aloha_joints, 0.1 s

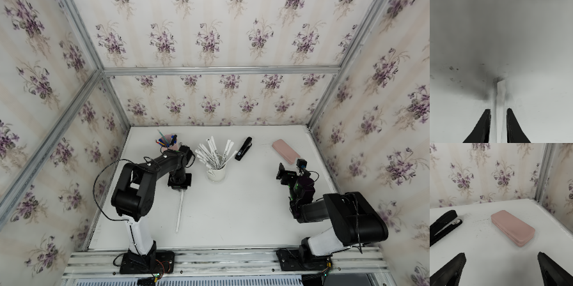R joints 3 89 12 66 11 4, 364 -314 118, 98 -13 -17, -14 -99 -4, 84. L joints -18 109 71 -55 1 -18, 303 201 27, -5 0 -100, -1 -100 0, 18. Camera -126 51 877, 65 -1 -76, -2 -100 0
[-0.322, 1.902, 1.232, -0.954, 0.017, -0.316, 0.21, 0.051, 1.557, 0.211, 1.155, 0.193, 0.069, 1.00]

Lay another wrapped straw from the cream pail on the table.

[-0.330, 1.769, 1.303, -1.109, 0.006, -0.236, 0.21, 0.051, 1.557, 0.211, 1.155, 0.193, 0.069, 1.00]
